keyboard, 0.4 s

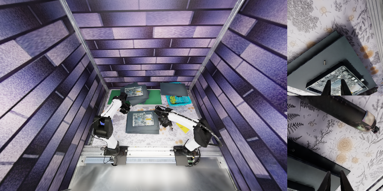R 178 831 309, 9 100 5, 51 0 -86, 16. L -170 793 422, 20 98 6, 52 -16 84, 17. Camera 920, -1 78 63, 100 2 0

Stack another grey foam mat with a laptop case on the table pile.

R> d56 r2 w1 k1 e4 j1 z5 L> a10 r24 w23 i6 q4 l8
